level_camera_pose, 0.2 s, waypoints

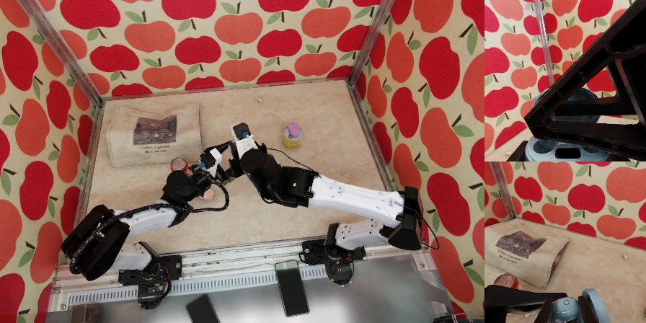R -30 664 419, -45 29 84, 88 -2 48, 20. L -31 705 413, 78 -24 58, 61 14 -78, 59. Camera 977, -2 88 48, 100 2 0
R492666355455529584588498548020 L492676353578476558561514422059

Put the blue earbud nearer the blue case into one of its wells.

R492669355454529584588498548017 L492676353578476558561514422045
